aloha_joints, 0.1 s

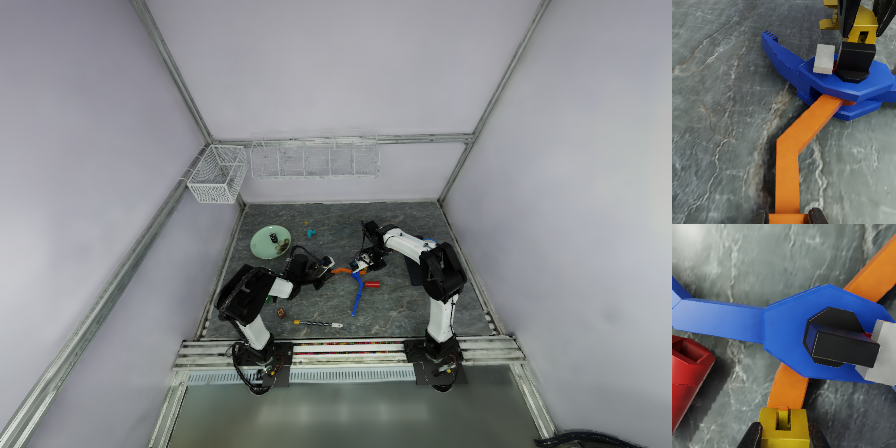R joints 27 114 82 -58 -15 -90, 309 -96 41, -10 24 -97, 90 44 1, 22. L joints -25 100 28 36 32 23, 298 65 32, 39 -78 -50, -90 -44 -2, 18. Camera -108 38 889, 62 0 -78, -2 -100 -1
[-0.435, 1.737, 0.484, 0.635, 0.555, 0.409, 0.19, 0.467, 1.981, 1.429, -1.014, -0.262, -1.566, 0.23]

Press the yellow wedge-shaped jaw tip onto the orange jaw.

[-0.435, 1.737, 0.484, 0.635, 0.553, 0.409, 0.00, 0.468, 1.984, 1.422, -1.005, -0.262, -1.565, 0.00]
